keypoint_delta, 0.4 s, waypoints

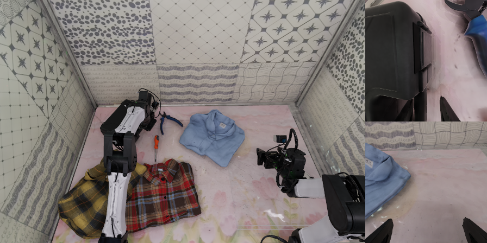R 370 809 502, -9 43 90, 100 6 7, 94. L -203 859 688, -12 92 38, 86 28 -42, 36. Camera 893, -1 77 64, 100 1 0

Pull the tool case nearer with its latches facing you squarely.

R500500500 L498499505504501498496499501
